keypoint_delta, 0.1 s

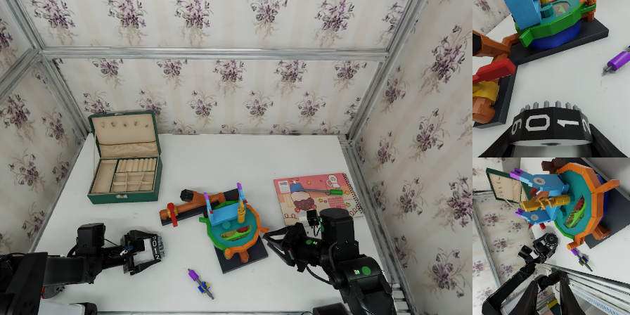R 97 663 292, -74 52 43, 38 85 -36, 22. L -239 830 337, 83 41 37, 27 30 -92, 70. Camera 867, 1 76 65, 100 -2 0

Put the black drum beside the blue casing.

R500500500498496502501504498 L500500501487491539508515464
